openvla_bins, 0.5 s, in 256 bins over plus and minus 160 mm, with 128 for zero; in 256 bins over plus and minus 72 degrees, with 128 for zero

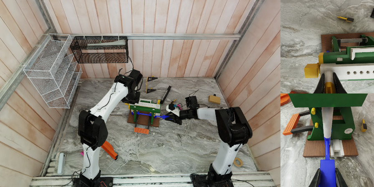R 171 154 964, -84 22 50, 17 -76 63, 24. L -51 49 887, 3 40 92, 98 16 -10, 13. Camera 887, 0 -63 -78

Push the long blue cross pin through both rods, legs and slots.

122 127 129 128 128 128 0 128 128 128 128 128 128 30
